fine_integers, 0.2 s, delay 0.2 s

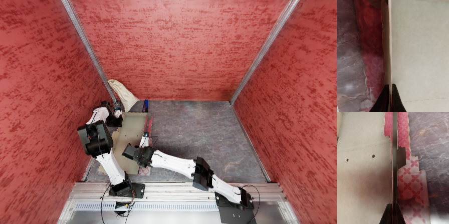R 223 248 94, 60 26 -76, 5 -96 -29, 2. L 390 468 65, 18 -9 -98, 5 -99 10, 2. Camera -43 67 800, 63 4 -77, 8 -100 1
22347,24796,9352,-26983,643,-9171,167,38961,46788,6507,30286,921,2782,168

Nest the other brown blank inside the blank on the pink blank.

22268,25001,8921,-26876,700,-9184,1340,38865,46599,6035,30263,919,2743,1298
